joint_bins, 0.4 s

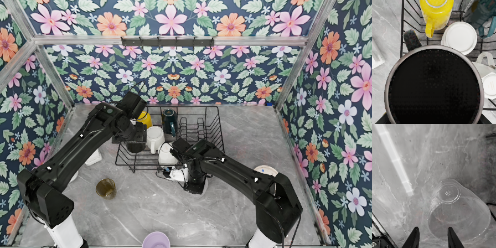R joints 44 95 77 -71 -1 -31, 218 -97 116, 1 1 -100, 97 -25 1, 34. L joints -30 103 107 -74 -12 -31, 369 135 227, 40 3 -92, 5 -100 -1, 75. Camera -115 -57 900, 63 -1 -78, -1 -100 1

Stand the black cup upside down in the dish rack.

129 127 128 128 128 129 91 128 128 128 128 128 128 92
